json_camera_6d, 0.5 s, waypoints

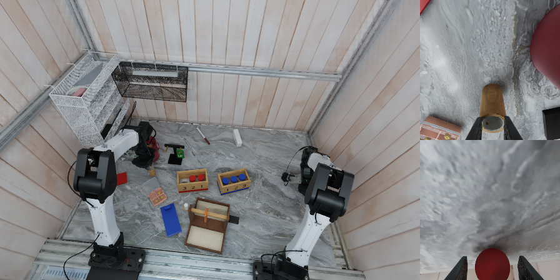R 461 244 925, 32 73 60, 49 -67 56, 48. L -294 126 946, -1 64 77, 38 -71 59, 22. Camera 880, 2 -64 -77
{"right": {"position": [0.461, 0.244, 0.925], "rotation": [-0.811, -0.117, 0.573, 0.490, -0.670, 0.558], "gripper": 0.048}, "left": {"position": [-0.294, 0.126, 0.946], "rotation": [-0.926, -0.298, 0.232, 0.377, -0.712, 0.593], "gripper": 0.022}}

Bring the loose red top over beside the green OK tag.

{"right": {"position": [0.461, 0.244, 0.925], "rotation": [-0.812, -0.117, 0.571, 0.489, -0.670, 0.559], "gripper": 0.049}, "left": {"position": [-0.293, 0.116, 0.931], "rotation": [-0.913, -0.325, 0.246, 0.407, -0.703, 0.583], "gripper": 0.021}}
